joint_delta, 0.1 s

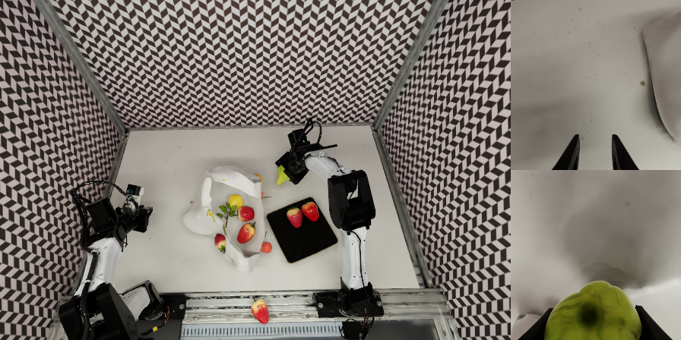R joints 15 124 94 -38 -13 61, 470 -138 45, 27 28 -92, -64 -66 -39, 67. L joints 25 62 30 -16 28 29, 291 353 114, 72 -19 -67, -25 -97 0, 29. Camera -111 -29 978, 54 1 -84, -1 -100 -2

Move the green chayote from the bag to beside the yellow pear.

R500502496508500500459 L500500500500500500499
